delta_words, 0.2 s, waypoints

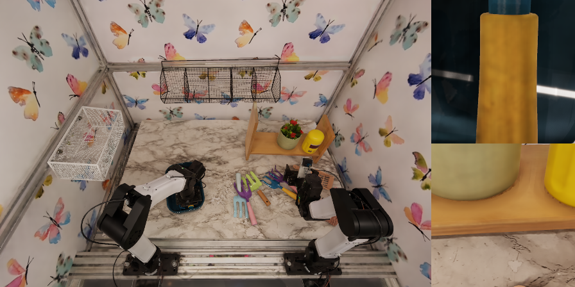R 376 797 481, 13 28 95, 99 -3 -12, 93. L -115 848 335, 0 100 1, 98 0 19, 25. Camera 894, 0 79 62, 100 1 0

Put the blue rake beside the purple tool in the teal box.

L open 12
